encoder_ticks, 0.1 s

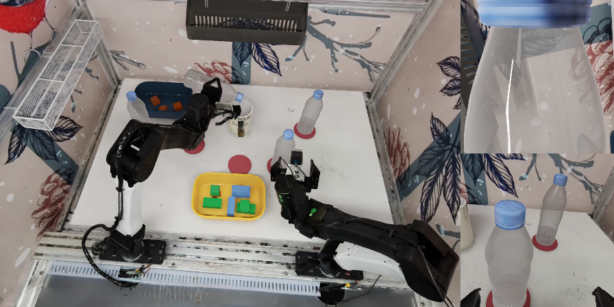R joints 55 58 19 17 61 12, 268 -185 180, 97 -15 -20, -12 -98 15, 90. L joints -26 116 67 46 -16 101, 544 95 204, 98 -17 -6, -2 21 -98, 63. Camera -192 -7 946, 53 3 -85, 7 -100 1
2674,2711,2260,2241,2741,2181,90,1754,3367,2815,2574,1871,3201,63

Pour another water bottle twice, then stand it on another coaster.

2674,2711,2260,2241,2741,2181,91,1756,3364,2816,2570,1877,3065,22
